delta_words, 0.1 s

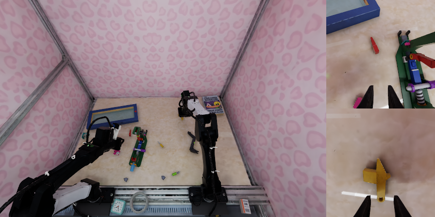R 138 846 631, -8 97 24, 99 6 10, 34. L -281 787 397, 29 76 58, 95 -14 -29, 22. Camera 884, -1 77 64, 100 2 0

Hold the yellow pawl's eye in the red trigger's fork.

R left 4 down 16 away 1 tipaway 0 open 1 L right 0 tipaway 0 close 1
